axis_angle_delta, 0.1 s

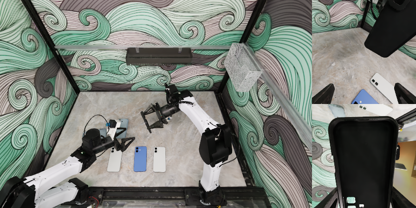R 282 -15 266, -29 89 -36, -92 -35 -14, 74. L 257 85 179, 55 -80 -23, -75 -60 29, 93. Camera -133 -63 885, 65 0 -76, 0 -100 0

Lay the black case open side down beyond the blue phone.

right position: -1.7 0.8 3.2; rotation: 0.46 0.89 -0.02 13.9; gripper: 6.1
left position: -1.3 -2.3 6.1; rotation: -0.38 -0.87 -0.31 21.5; gripper: 9.3
